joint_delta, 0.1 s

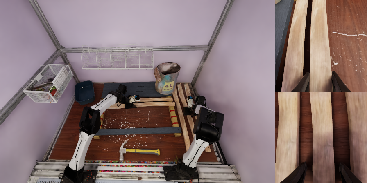R joints -27 112 66 -16 -12 -21, 409 -477 17, 49 -3 -87, -5 -100 0, 53. L joints -27 144 123 -40 36 58, 477 -51 52, 7 -69 -72, -99 3 -12, 35. Camera -85 -61 878, 65 -2 -76, -5 -100 -2

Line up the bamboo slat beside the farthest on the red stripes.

R499507501505499500497 L500506493507492498515
